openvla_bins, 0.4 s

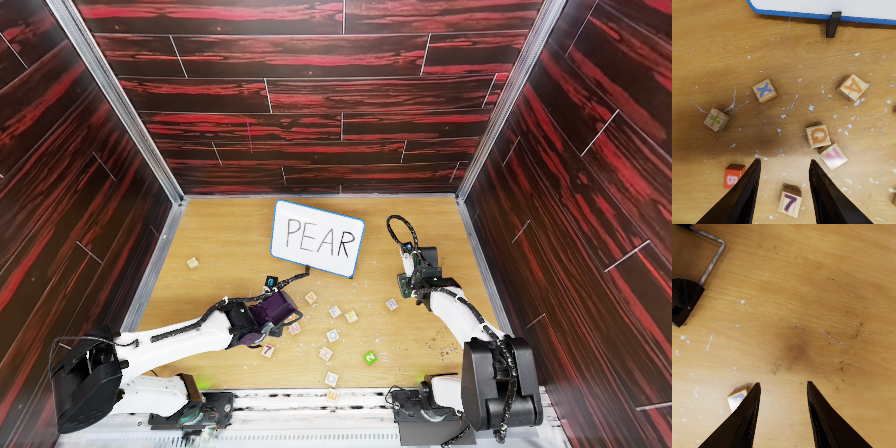R 225 170 911, -1 8 100, 97 -25 3, 47. L -188 261 847, -4 13 99, 99 17 2, 46. Camera 908, 0 -61 -79

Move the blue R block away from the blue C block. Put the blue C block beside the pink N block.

121 135 126 105 127 117 122 158 147 115 107 133 136 123
